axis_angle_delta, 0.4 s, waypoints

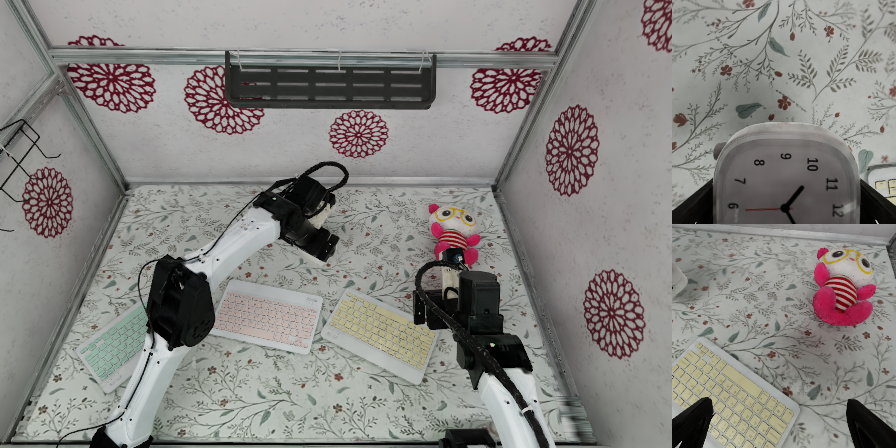R 287 -287 172, 77 7 -64, 9 -100 0, 92. L 474 -28 85, 33 -27 -90, -56 -83 5, 86. Camera -112 -71 881, 63 -1 -77, 0 -100 1

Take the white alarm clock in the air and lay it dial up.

right position: -0.2 -0.8 -1.5; rotation: -0.06 0.12 -0.99 3.9; gripper: 9.3
left position: -0.9 1.2 -2.6; rotation: 0.89 0.42 -0.16 5.4; gripper: 4.5
